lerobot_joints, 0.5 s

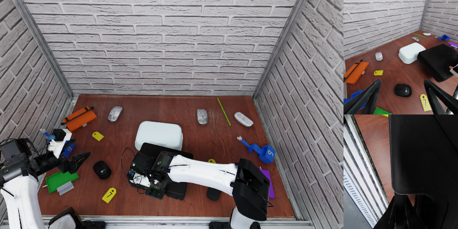R joints 67 97 74 -57 -1 -9, 134 9 103, 4 15 -99, 96 -26 0, 15. L joints 36 51 48 -55 62 55, 238 291 244, 71 -57 -41, -62 -78 -1, 91. Camera -119 -43 881, 63 -1 -77, 0 -100 2
{"right_j1.pos": 66.8, "right_j2.pos": 96.9, "right_j3.pos": 73.7, "right_j4.pos": -57.3, "right_j5.pos": -0.6, "right_j6.pos": -8.7, "right_grip.pos": 17, "left_j1.pos": 36.1, "left_j2.pos": 50.8, "left_j3.pos": 48.4, "left_j4.pos": -55.4, "left_j5.pos": 62.0, "left_j6.pos": 55.4, "left_grip.pos": 99}

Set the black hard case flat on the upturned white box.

{"right_j1.pos": 54.1, "right_j2.pos": 106.7, "right_j3.pos": 92.6, "right_j4.pos": -66.8, "right_j5.pos": -3.9, "right_j6.pos": -26.9, "right_grip.pos": 0, "left_j1.pos": 36.1, "left_j2.pos": 50.8, "left_j3.pos": 48.4, "left_j4.pos": -55.4, "left_j5.pos": 62.0, "left_j6.pos": 55.4, "left_grip.pos": 100}
